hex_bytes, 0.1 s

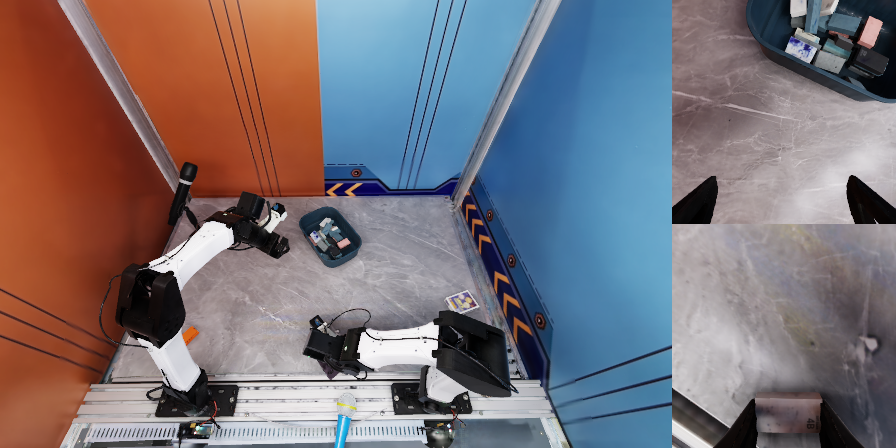R -15 863 234, -21 94 27, 79 0 61, 43. L -200 736 540, 30 87 39, 84 -4 -55, 93. Camera 874, 0 76 64, 100 1 0

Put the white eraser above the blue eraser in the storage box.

82B81377E7F47F07FEA976F27637998627E0756005
